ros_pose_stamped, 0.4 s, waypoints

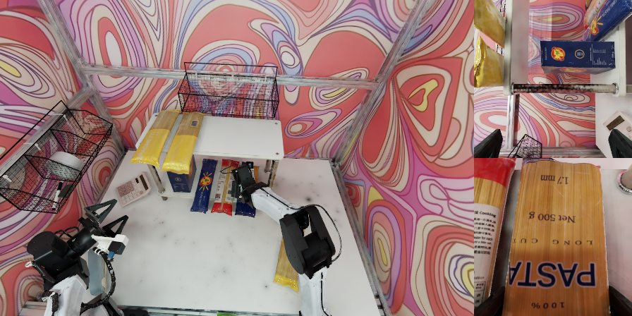R 478 -100 81, 64 -2 -77, -5 -100 -1, 86. L 263 318 229, 86 -51 -1, -1 -1 -100, 94. Camera -61 -64 861, 68 2 -74, 5 -100 2
right_pose: {position: {x: 0.4776, y: -0.1003, z: 0.0811}, orientation: {x: 0.939, y: -0.024, z: 0.342, w: 0.003}}
right_gripper: {position: 0.0863}
left_pose: {position: {x: 0.2629, y: 0.3181, z: 0.2294}, orientation: {x: -0.356, y: 0.614, z: -0.614, w: 0.346}}
left_gripper: {position: 0.0936}

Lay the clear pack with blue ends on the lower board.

right_pose: {position: {x: 0.4360, y: -0.1028, z: 0.1049}, orientation: {x: 0.944, y: -0.022, z: 0.329, w: 0.009}}
right_gripper: {position: 0.0860}
left_pose: {position: {x: 0.2630, y: 0.3181, z: 0.2294}, orientation: {x: -0.356, y: 0.615, z: -0.613, w: 0.346}}
left_gripper: {position: 0.0938}
